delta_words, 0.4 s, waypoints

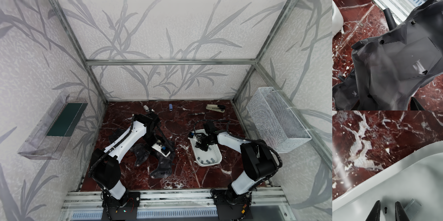R 218 889 394, -38 91 16, 37 -1 93, 17. L -31 737 279, 42 84 -34, -66 2 -75, 54. Camera 912, 0 79 62, 100 0 0

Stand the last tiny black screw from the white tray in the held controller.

R down 3 near 2 tipnear 1 close 4 L left 1 near 1 tipaway 0 close 41
